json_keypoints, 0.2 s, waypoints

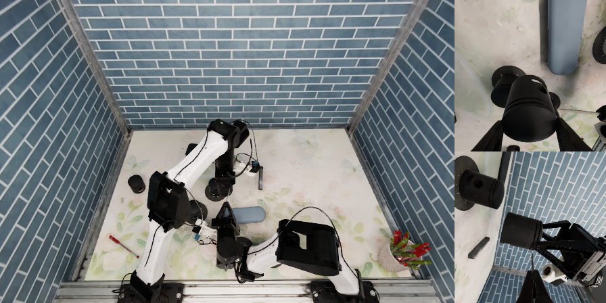R 246 64 143, 100 -1 0, 0 33 94, 2. L 339 67 163, -1 1 -100, -100 -2 1, 56. Camera -130 62 889, 64 0 -77, -1 -100 0
{"right": {"points": [126.0, 65.3, 142.4, 245.9, 60.1, 132.2, 246.0, 67.4, 152.9]}, "left": {"points": [340.2, 65.8, 282.8, 300.5, 66.1, 163.3, 376.6, 67.5, 162.3]}}

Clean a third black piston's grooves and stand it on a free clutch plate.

{"right": {"points": [128.5, 65.1, 144.2, 248.5, 61.5, 134.8, 248.5, 68.1, 153.7]}, "left": {"points": [340.2, 66.1, 282.7, 321.1, 64.5, 163.0, 355.9, 69.3, 162.5]}}
